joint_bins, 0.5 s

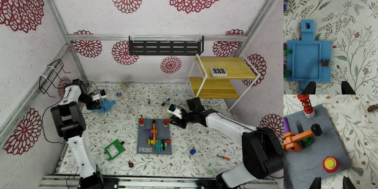R joints 19 94 56 -20 -32 -38, 335 -99 107, 27 63 -73, 91 -40 -1, 33. L joints 20 128 109 -67 27 84, 448 385 96, 22 -41 -89, -91 -42 -3, 33. Camera -74 76 833, 65 2 -76, 2 -100 -1

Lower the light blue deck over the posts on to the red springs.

128 128 128 128 128 128 89 129 135 139 127 128 129 88
